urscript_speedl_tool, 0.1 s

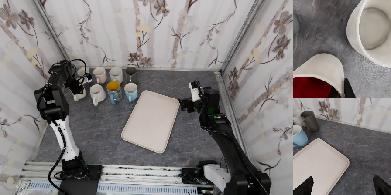R 214 696 474, -27 52 81, 95 1 31, 93. L -425 842 618, 11 98 16, 66 5 -75, 9. Camera 921, 0 83 56, 100 0 0

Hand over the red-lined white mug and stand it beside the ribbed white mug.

speedl(in_tool([0.000, 0.000, 0.000, 0.00, 0.00, 0.00]), a=5) # right
rq_move(0) # right
speedl(in_tool([-0.024, 0.029, 0.051, -0.16, -0.06, -0.07]), a=5) # left
rq_move(255) # left
